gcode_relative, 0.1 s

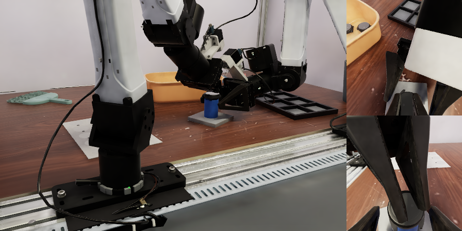R 218 1 48, -8 98 -18, 100 7 -5, 66. L 223 3 84, 37 -69 -62, -88 -47 1, 16. Camera -429 419 266, 86 -41 -32, -43 -90 0

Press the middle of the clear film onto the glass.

T1 G91 G1 X1.3 Y-12.8 Z2.0 A0.0 B0.0 C0.0 S66.5
T2 G91 G1 X0.4 Y-0.1 Z0.0 A0.2 B0.0 C0.0 S57.3
